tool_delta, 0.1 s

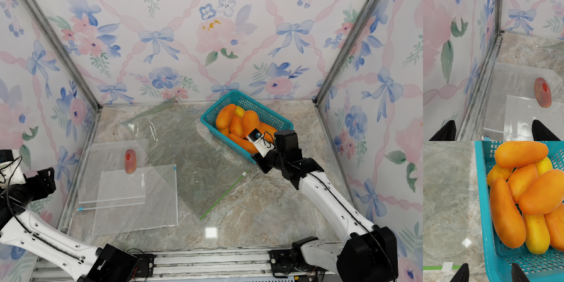R 165 744 435, -38 69 62, 74 -18 65, 38. L -504 600 281, -23 54 81, 96 -1 28, 73. Camera 918, -1 84 55, 100 1 0

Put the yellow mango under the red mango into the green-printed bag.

R493524500514485500504 L500500500500500500501
